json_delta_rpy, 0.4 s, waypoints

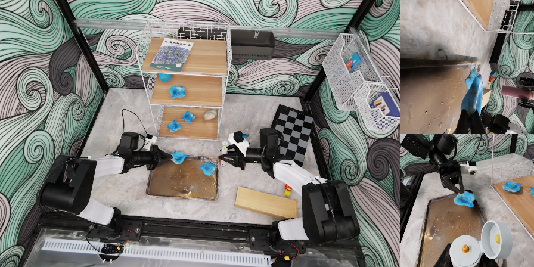R 274 -88 158, 15 95 -29, 97 -20 -16, 28. L 284 131 79, 31 -83 -46, 19 -42 89, 3. Camera -132 -21 894, 56 3 -83, 6 -100 1

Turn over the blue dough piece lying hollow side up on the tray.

{"right": {"rotation": {"roll": 0.0, "pitch": 0.0, "yaw": 0.1}, "grip": 0.00}, "left": {"position": {"x": 0.9, "y": -1.9, "z": 3.9}, "rotation": {"roll": 0.3, "pitch": -2.6, "yaw": -1.5}, "grip": 0.00}}
